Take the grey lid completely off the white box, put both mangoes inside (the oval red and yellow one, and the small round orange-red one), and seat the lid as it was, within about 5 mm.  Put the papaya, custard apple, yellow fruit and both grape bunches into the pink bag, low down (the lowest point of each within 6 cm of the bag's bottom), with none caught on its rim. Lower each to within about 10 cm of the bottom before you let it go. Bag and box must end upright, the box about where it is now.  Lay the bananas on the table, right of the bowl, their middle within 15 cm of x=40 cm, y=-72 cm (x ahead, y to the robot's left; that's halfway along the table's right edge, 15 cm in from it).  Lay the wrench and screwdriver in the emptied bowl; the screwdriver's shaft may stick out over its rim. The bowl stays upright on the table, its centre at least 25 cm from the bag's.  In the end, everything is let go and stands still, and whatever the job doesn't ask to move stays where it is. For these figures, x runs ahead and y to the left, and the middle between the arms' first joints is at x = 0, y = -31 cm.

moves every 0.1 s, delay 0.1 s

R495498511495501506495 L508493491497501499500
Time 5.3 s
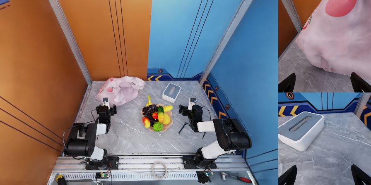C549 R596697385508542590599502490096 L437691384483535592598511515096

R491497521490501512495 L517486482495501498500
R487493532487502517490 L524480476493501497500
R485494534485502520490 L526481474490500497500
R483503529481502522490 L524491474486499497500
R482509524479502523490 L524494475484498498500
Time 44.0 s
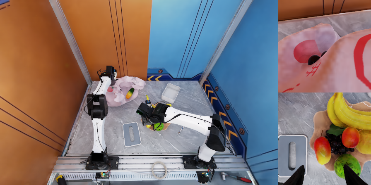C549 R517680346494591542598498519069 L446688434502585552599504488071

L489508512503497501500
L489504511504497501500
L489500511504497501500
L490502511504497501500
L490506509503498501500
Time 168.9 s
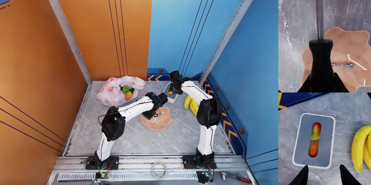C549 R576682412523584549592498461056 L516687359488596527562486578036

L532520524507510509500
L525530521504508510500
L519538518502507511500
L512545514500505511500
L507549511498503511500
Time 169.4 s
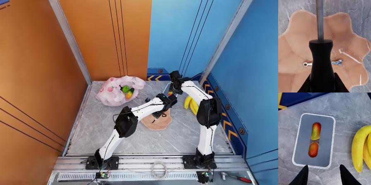C549 R576682412523584549592498461056 L530694365486594532570486570036

L503545509499502509500
L500539508500502506500
L499526507502502504500
L499518506502502503500
L498514506502502503521
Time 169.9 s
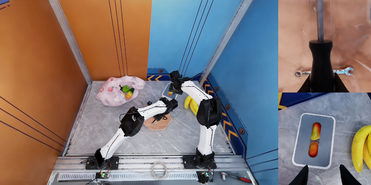C549 R576682412523584549592498461056 L532706366481594530571492570036

L497513506502502504521
L496513505502502504514
L496513504501502504500
L496513502500501504500
L497511502500501503500
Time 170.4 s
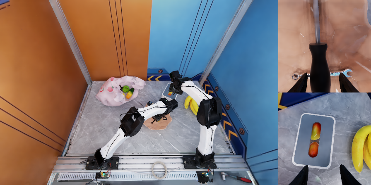C549 R576682412523584549592498461056 L532707367481593532572491569056

L497495501501500501500
L496478499502500499500
L495461498503500497500
L494448497504500495500
L489437495505500494500
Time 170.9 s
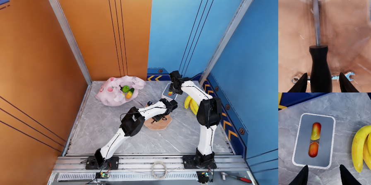C549 R576682412523584549592498461056 L531708368479592533573492568056

L484431493506499493500
L475438489504499495500
L468448486502499497500
L464460485
L465467487
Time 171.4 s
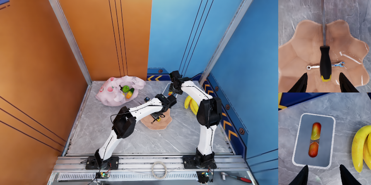C549 R576682412523584549592498461056 L525689364484591537572485568056

L470471489500499499500
L481476493
L484478494
L484480493
L482480493
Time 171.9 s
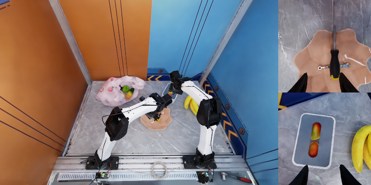C549 R576682412523584549592498461056 L517685361483592536572487568056

L484478494501499498500
L486477495
L487479495
L485481494
L485481494
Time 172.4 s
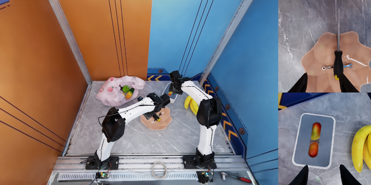C549 R576682412523584549592498461056 L513683360482592536573487568056

L488482496
L491483497
L493484497
L493485497
L493485497
L493485497
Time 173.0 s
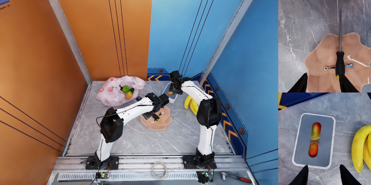C549 R576682412523584549592498461056 L512682359482592536573487568056

L494486498
L496491499
L498498499
L501501500
L502502500
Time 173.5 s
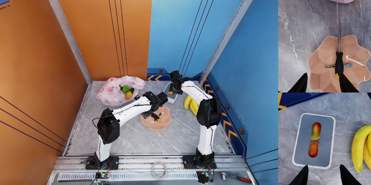C549 R576682412523584549592498461056 L510677359484591537572485568056

L502501500
L502502500
L502501500
L502501500
L502501500
L502501500
L502501500
L502501500
L502501500
L502501500
L502501500
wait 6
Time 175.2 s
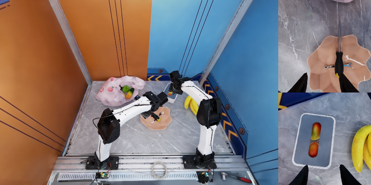C549 R576682412523584549592498461056 L510677359484592537572485568056

done
